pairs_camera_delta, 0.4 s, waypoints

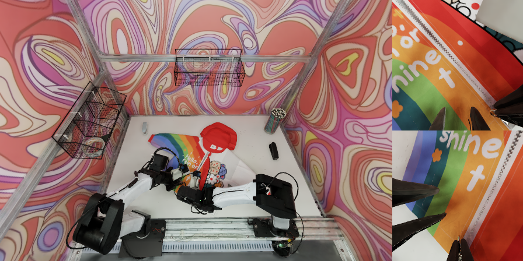R -57 312 827, -43 9 90, 85 38 37, 2. L -80 264 845, 60 34 73, 34 72 -61, 24. Camera 878, 0 -64 -77

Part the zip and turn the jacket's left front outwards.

R: position x=+4 y=+4 z=+9 rotation rx=+0.5 ry=+7.1 rz=+5.4 grip=-2 | L: position x=+9 y=+22 z=+10 rotation rx=+1.2 ry=+7.8 rz=+2.9 grip=-1
